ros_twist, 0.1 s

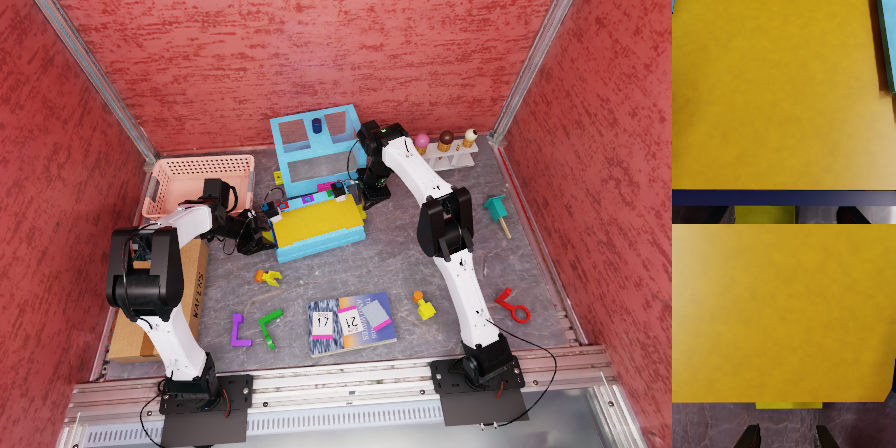R 455 -94 64, -4 24 -97, 97 25 3, 26. L 374 175 45, 15 -62 -77, -97 -24 0, 50. Camera -119 4 887, 53 -1 -85, -6 -100 -2

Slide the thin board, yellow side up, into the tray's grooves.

right_twist: {linear: {x: -0.005, y: -0.001, z: -0.008}, angular: {x: 0.00, y: 0.00, z: 0.00}}
right_gripper: {position: 0.027}
left_twist: {linear: {x: 0.000, y: 0.000, z: 0.000}, angular: {x: 0.00, y: 0.00, z: 0.00}}
left_gripper: {position: 0.050}
